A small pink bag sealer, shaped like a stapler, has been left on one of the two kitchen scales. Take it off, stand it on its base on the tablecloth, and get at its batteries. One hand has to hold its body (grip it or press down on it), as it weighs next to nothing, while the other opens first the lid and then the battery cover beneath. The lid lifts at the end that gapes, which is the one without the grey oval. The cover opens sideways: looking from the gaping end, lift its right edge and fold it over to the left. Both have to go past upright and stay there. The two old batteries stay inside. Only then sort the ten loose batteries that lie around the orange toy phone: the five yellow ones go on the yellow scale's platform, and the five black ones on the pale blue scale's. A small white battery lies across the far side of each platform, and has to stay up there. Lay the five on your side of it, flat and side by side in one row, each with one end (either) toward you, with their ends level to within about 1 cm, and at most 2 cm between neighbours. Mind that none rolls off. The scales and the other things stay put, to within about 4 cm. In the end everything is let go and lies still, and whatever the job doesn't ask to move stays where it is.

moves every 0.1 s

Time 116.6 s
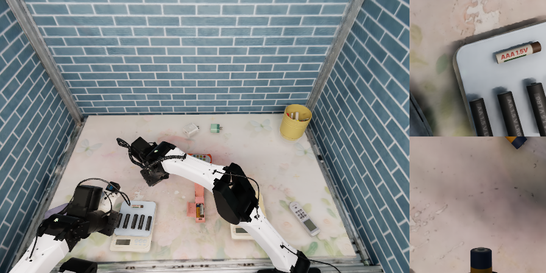C549 R455699370483593534580493559013 L423697332512587547594505466018

R511453495507506512490 L511492527502516500500
R507451501509506515490 L512490528504516500512
R510456501510506515490 L512490530504517500512
R522464493508507512490 L512491534503518501507
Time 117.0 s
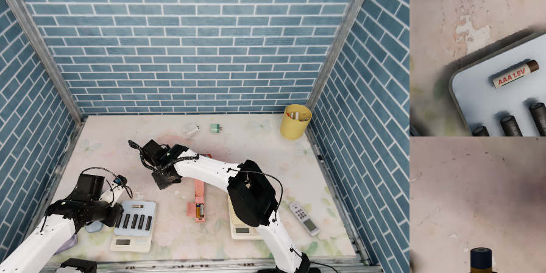C549 R464697367484592535583494555013 L424698338517589543589506455029

R511461498508506512490 L510492529503515500500
R508459501509506513490 L510493527502515500500
R511462500509506513490 L510492528502516500500
R523467494507507511490 L510493533501518501500
